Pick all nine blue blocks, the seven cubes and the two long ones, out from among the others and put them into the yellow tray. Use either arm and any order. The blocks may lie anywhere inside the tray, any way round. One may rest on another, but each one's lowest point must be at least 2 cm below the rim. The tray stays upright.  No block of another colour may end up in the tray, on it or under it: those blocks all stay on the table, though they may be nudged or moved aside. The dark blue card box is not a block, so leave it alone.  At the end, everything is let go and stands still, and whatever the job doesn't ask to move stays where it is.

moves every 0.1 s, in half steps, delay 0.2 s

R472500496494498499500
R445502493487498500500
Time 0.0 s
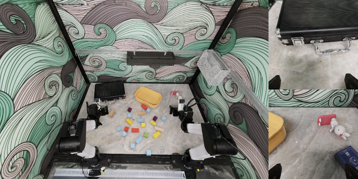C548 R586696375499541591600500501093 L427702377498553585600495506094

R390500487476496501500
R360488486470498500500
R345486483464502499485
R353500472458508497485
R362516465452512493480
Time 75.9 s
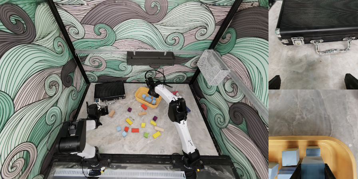C548 R547703409526588539586498449029 L427702377498553585600495506094

R501506519508500501490
R501498519508498501490
R501494519508500501490
R503494518507500502490
R502492516507500502490
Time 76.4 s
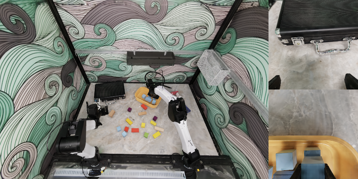C548 R547707409526588539586497449029 L427702377498553585600495506094

R504492515507500502490
R501492512
R500494507
R501494504
R502494503
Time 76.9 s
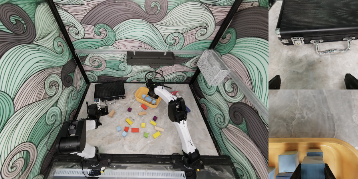C548 R547707410525588541586499449029 L427702377498553585600495506094

R503494500
R503494500
R503494500
R503494500
R503494500
R503494500
R502494499
R500496500
R499496498
R499494498
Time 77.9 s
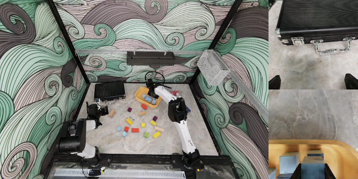C548 R547707411525587541586499449029 L427702377498553585600495506094

R499494498500500500514
R500492500500500500509
R499464498500500500508
R497436500
R496380501501498502500
R495346496500496500500
R461396457493464498500
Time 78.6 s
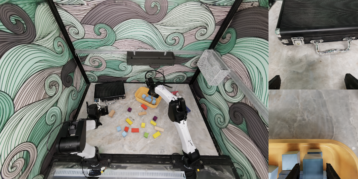C548 R547701412525587542586500449038 L427702377498553585600495506094

R466490431481460491500
R435568386466430485500
R379546403484404499500
R340514405497384510500
R323488409506374515500
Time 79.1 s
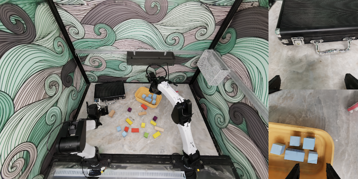C548 R545686401520589541594494467038 L427702377498553585600495506094

R323488412507370517500
R330502405502370513506
R334514397498368511506
R335518385496368508506
R338516379496368508500
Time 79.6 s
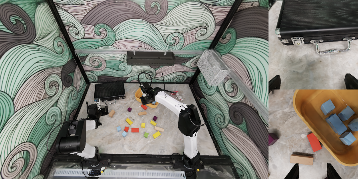C548 R518688379486591539591497541042 L427702377498553585600495506094

R340516372495368506500
R345522368494368505500
R347536367492368503500
R355554358490368497500
R376570363488378494500
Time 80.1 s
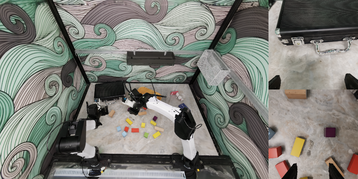C548 R489689358462591518535496594046 L427702377498553585600495506094

R394578370488388494500
R433578400486418495500
R465574429486446495500
R485554454486468498500
R490534470487482500500
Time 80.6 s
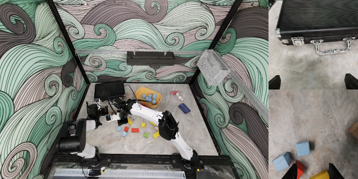C548 R467699338462592492470496595046 L427702377498553585600495506094

R491526474487488500500
R489526476486492501500
R489526476486494501500
R489526476486494501500
R493522480487496500500
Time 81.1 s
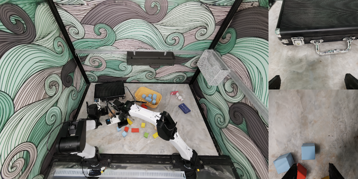C548 R467701336464593489462496592046 L427702377498553585600495506094

R495514486492496499500
R497502492
R498496497
hold
hold
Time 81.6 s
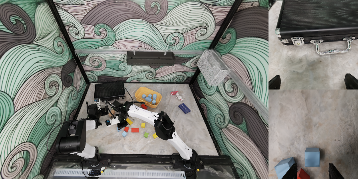C548 R466704334464592483460501592046 L427702377498553585600495506094

hold
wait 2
R500520500500504500500
R500536497
R502542496500506500500
R499538498501506502500
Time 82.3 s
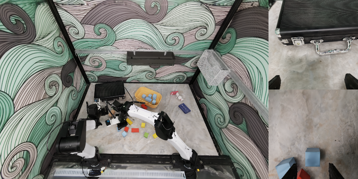C548 R466705333465592482460502592046 L427702377498553585600495506094

R493528500502506503500
R490520503504504505500
R491520502504504505500
R494522499
R498524497
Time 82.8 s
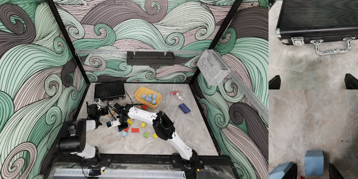C548 R466712333465592482461503592046 L427702377498553585600495506094

R496520498
R496518498
R496514498
R498512497
R500512497
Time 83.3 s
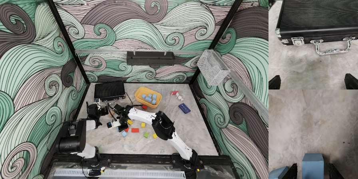C548 R466715333463592483462502592046 L427702377498553585600495506094

R502512496
R502512496
R502508496
hold
hold
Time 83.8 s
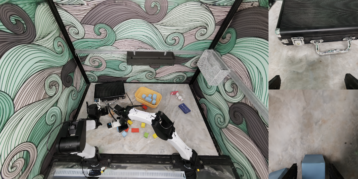C548 R466716333463591483462502593046 L427702377498553585600495506094

hold
hold
hold
hold
hold
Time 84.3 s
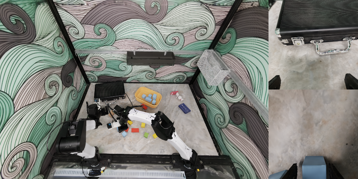C548 R466716333463592484463502593046 L427702377498553585600495506094

R500496500502500499460
R500496500502498499460
R501468502500500500473
R501440502500500500473
R522392526500508500473
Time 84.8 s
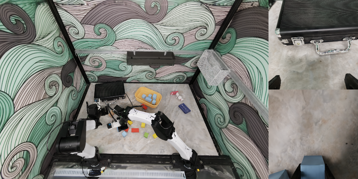C548 R466716333464592484463501593028 L427702377498553585600495506094

R541352552501518502490
R577352584501530502490
R610364618502542503490
R632406634500550500490
R633440636499552498490
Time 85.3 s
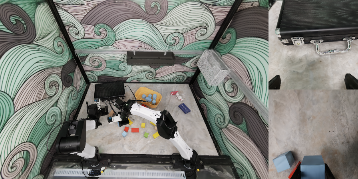C548 R471700340463592487470501596028 L427702377498553585600495506094

R630466628498550497490
R626476623499550498490
R626472626500550500490
R624470630501550502490
R622476634504550502490
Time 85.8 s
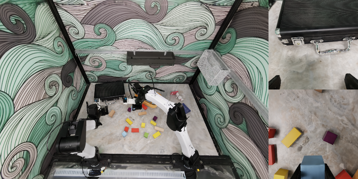C548 R498692369462592500505502600028 L427702377498553585600495506094

R621496637501550502490
R620538625494550499490
R616562620493548498490
R584578580493536498490
R550580550496522498490
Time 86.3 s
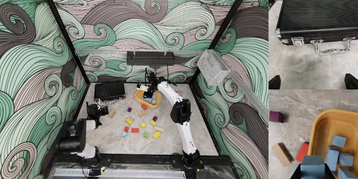C548 R520688395462591516536499593028 L427702377498553585600495506094

R521566525500510500490
R499556518
R497544517
R497530517
R497518517
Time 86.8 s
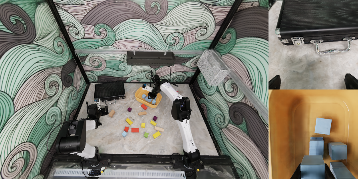C548 R532703404467593517550502586028 L427702377498553585600495506094

R500512513
R498508511
R500510507
R500510507
R499510506
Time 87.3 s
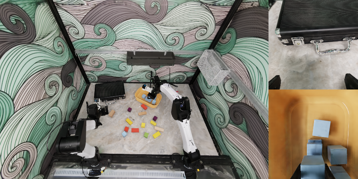C548 R532705405466592519550501586028 L427702377498553585600495506094

R501510504
R501508504
R501506502
hold
hold
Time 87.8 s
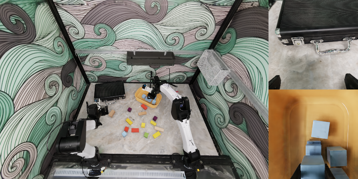C548 R532706405466592519551501586028 L427702377498553585600495506094

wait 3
R500496500500500500514
R500496500500500500511
R500470500500500500509
R500446500
R496400495
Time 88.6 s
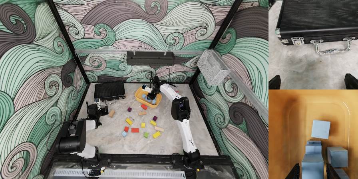C548 R532707405466592519551501586039 L427702377498553585600495506094

R495374484497496500500
R471420427491476494500
R444484364480456487500
R420538315473438480500
R395518329490430487500
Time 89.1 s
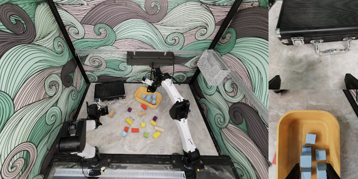C548 R529687407464590524548496588038 L427702377498553585600495506094

R394488350506428495504
R400472365512428499500
R404474370513430500506
R408486366510430497500
R412498358508430494500
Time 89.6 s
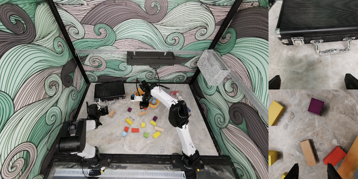C548 R509696372471596497506505600042 L427702377498553585600495506094

R414498360508430494500
R416498360511432494500
R419500361511432494500
R432508374510438493500
R441514390508446494500
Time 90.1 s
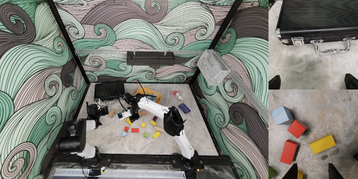C548 R488700343478597488462503592045 L427702377498553585600495506094

R464522427505460494500
R481528454504472492500
R497520482502486493500
R502508499502492496500
hold
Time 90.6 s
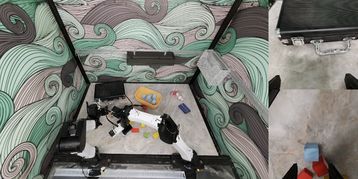C548 R477703323484598485436501577045 L427702377498553585600495506094

hold
R503500498
R506500498
R506500498
R506500498
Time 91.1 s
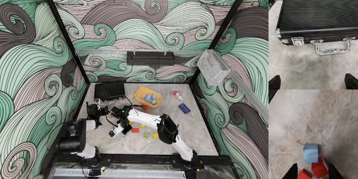C548 R476704323484598486435500576045 L427702377498553585600495506094

R505500496
R505502496
R504502499
hold
hold
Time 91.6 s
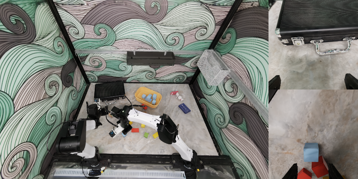C548 R477704323485598486434501575045 L427702377498553585600495506094

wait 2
R502518499500502500500
R503532498500504500500
R505542496500506500500
R503530500501506502500
R494522505504506505500
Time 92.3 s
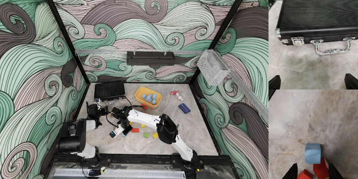C548 R478707323487598485434502575045 L427702377498553585600495506094

R492516506502504506500
R494518505502504506500
R497520502
R496520501
R496518501
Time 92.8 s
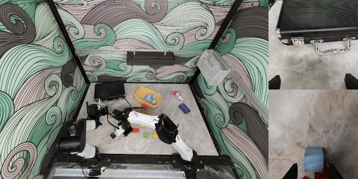C548 R478711323486598486435502576045 L427702377498553585600495506094

R494518502
R497516500
R499512498
R499512498
R502510499
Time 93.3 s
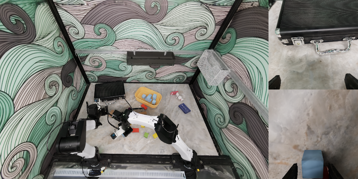C548 R478714323485598487435500576045 L427702377498553585600495506094

R502510499
R502510499
R500506497
hold
hold
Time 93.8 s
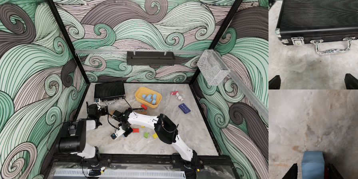C548 R478715323485598487436501576045 L427702377498553585600495506094

hold
hold
hold
R500498500499500498460
R500498500500500500460
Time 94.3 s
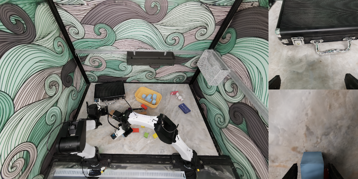C548 R478715323485598487436500577045 L427702377498553585600495506094

R500472500499500498472
R500446500500500500472
R501394502500500500472
R504354502
R544372542500520500490
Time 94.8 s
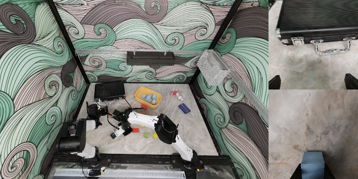C548 R478712323485598486436501577029 L427702377498553585600495506094

R591414579498540497490
R635454612494558492490
R639464631496566495490
R624460630503564500490
R613454623505562504490
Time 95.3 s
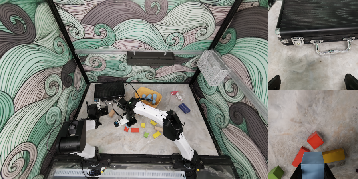C548 R489697337484598488453503588029 L427702377498553585600495506094

R609454623508562504490
R611454627507562502490
R611454629508562501490
R610456632508562501490
R612480628503564498490
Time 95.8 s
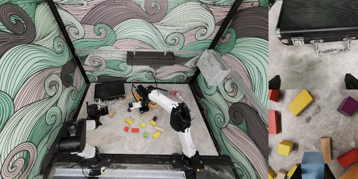C548 R513694364480598496496504600029 L427702377498553585600495506094

R619502624498564497490
R615524614496562495490
R609536606496558495490
R575550571499542496490
R544558539499526496490
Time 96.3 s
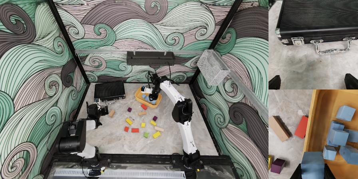C548 R536692391479598507537501593029 L427702377498553585600495506094

R518550514500512497490
R501536514506504498490
R497520520510502500490
R497510520510500500490
R497498517510500500490
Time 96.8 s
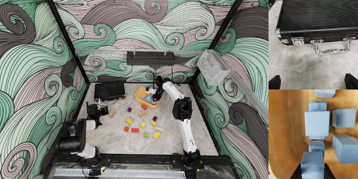C548 R545705396483598504551505586029 L427702377498553585600495506094

R498492514510500500490
R500492510507500500490
R500488510507500500490
R500488507506500498490
R500486507506500498490
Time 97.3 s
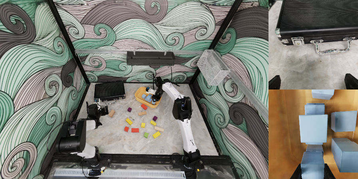C548 R544707397482598506551504586029 L427702377498553585600495506094

R500486507
R501488504
R500488503
R500488503
R498488501
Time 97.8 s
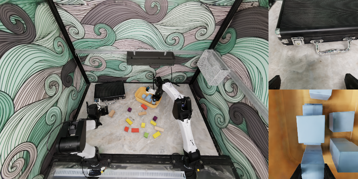C548 R544707398483598507551503586029 L427702377498553585600495506094

R498488501
R498488501
R497490500
R497492500
hold
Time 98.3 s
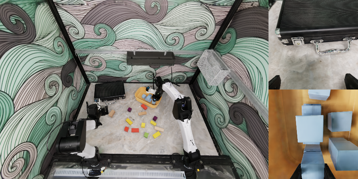C548 R545706398483598509551501586029 L427702377498553585600495506094

hold
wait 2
R500500500498500501514
R500500500498500501510
R498480501502500503508
R498464501502500506500
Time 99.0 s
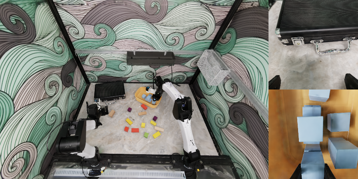C548 R544705398483598509551501586034 L427702377498553585600495506094

R504430499507500517500
R509398498516500528500
R521404492517500530500
R536428488514500529500
R533468498509498523500
